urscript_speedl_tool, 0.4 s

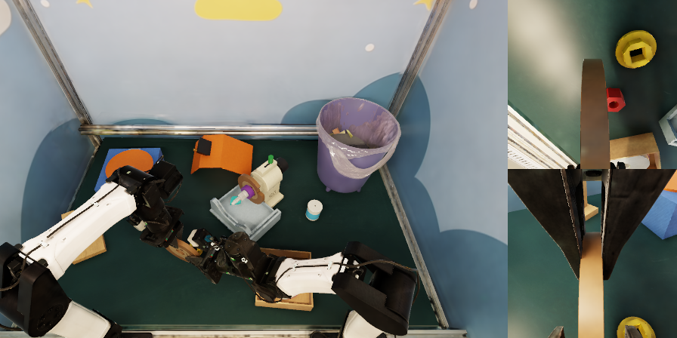R -145 744 333, -88 33 35, 38 1 93, 36. L -194 722 351, 23 97 -9, 39 -1 92, 12. Camera 882, 1 76 64, 100 -2 0

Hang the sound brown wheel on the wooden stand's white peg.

speedl(in_tool([0.005, 0.038, -0.081, -0.06, -0.13, 0.06]), a=5) # right
rq_move(157) # right
speedl(in_tool([0.055, -0.032, -0.023, 0.02, 0.12, -0.25]), a=5) # left
rq_move(255) # left
